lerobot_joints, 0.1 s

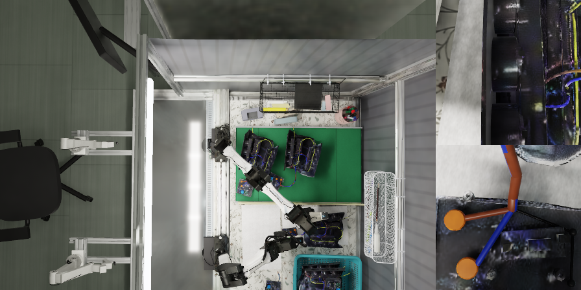R joints 18 92 52 -21 7 7, 356 -200 71, 48 5 -88, 17 -98 4, 43. L joints -44 146 135 -43 -21 -47, 496 -88 108, 65 -13 -75, 9 -97 24, 39. Camera 19 247 1993, -2 3 -100, 100 0 -2
{"right_j1.pos": 17.6, "right_j2.pos": 91.7, "right_j3.pos": 51.8, "right_j4.pos": -21.2, "right_j5.pos": 7.1, "right_j6.pos": 6.8, "right_grip.pos": 48, "left_j1.pos": -43.7, "left_j2.pos": 146.2, "left_j3.pos": 135.1, "left_j4.pos": -42.8, "left_j5.pos": -21.0, "left_j6.pos": -47.5, "left_grip.pos": 42}

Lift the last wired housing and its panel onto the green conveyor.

{"right_j1.pos": 17.5, "right_j2.pos": 91.9, "right_j3.pos": 51.9, "right_j4.pos": -21.0, "right_j5.pos": 6.9, "right_j6.pos": 6.6, "right_grip.pos": 0, "left_j1.pos": -43.1, "left_j2.pos": 146.5, "left_j3.pos": 132.2, "left_j4.pos": -39.6, "left_j5.pos": -21.0, "left_j6.pos": -47.6, "left_grip.pos": 42}
